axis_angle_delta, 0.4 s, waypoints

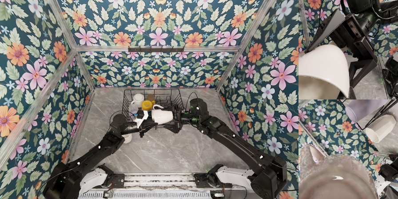R 252 -23 285, 24 91 -35, -62 -13 -77, 95. L 218 31 288, 19 -98 0, -98 -19 6, 6. Camera -122 65 899, 63 -1 -77, 0 -100 0

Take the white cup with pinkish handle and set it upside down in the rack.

right position: 1.1 0.9 0.1; rotation: 0.25 -0.44 -0.87 2.1; gripper: 9.1
left position: 0.0 0.0 0.0; rotation: 0.41 0.91 -0.07 0.1; gripper: 0.0
